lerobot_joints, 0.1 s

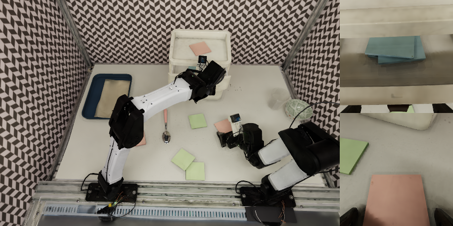R joints 21 88 7 49 -2 -2, 288 -187 13, 77 34 -54, 40 -92 0, 93. L joints -51 117 109 -43 -35 -34, 409 -39 200, 76 -3 -65, -6 -100 -3, 85. Camera -198 47 859, 57 4 -82, 3 -100 -2
{"right_j1.pos": 21.2, "right_j2.pos": 87.9, "right_j3.pos": 6.5, "right_j4.pos": 49.3, "right_j5.pos": -2.5, "right_j6.pos": -1.5, "right_grip.pos": 99, "left_j1.pos": -51.2, "left_j2.pos": 117.2, "left_j3.pos": 108.7, "left_j4.pos": -43.0, "left_j5.pos": -34.9, "left_j6.pos": -34.0, "left_grip.pos": 91}

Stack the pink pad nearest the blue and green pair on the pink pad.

{"right_j1.pos": 21.2, "right_j2.pos": 87.7, "right_j3.pos": 6.5, "right_j4.pos": 49.1, "right_j5.pos": -2.5, "right_j6.pos": -1.5, "right_grip.pos": 100, "left_j1.pos": -48.2, "left_j2.pos": 122.0, "left_j3.pos": 116.3, "left_j4.pos": -42.4, "left_j5.pos": -32.3, "left_j6.pos": -30.2, "left_grip.pos": 91}
